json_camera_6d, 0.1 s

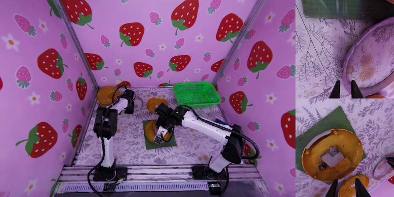R 75 196 775, -31 50 81, -86 -51 -2, 26. L -141 99 1008, 2 35 93, 8 -93 35, 17. Camera 874, 0 -64 -77
{"right": {"position": [0.075, 0.196, 0.775], "rotation": [-0.404, 0.705, -0.583, -0.862, -0.507, -0.016], "gripper": 0.026}, "left": {"position": [-0.141, 0.099, 1.008], "rotation": [-0.997, -0.063, 0.050, 0.076, -0.933, 0.352], "gripper": 0.017}}

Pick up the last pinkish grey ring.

{"right": {"position": [0.075, 0.195, 0.775], "rotation": [-0.403, 0.706, -0.583, -0.862, -0.506, -0.017], "gripper": 0.026}, "left": {"position": [-0.142, 0.104, 1.018], "rotation": [-0.997, -0.062, 0.054, 0.077, -0.935, 0.345], "gripper": 0.017}}
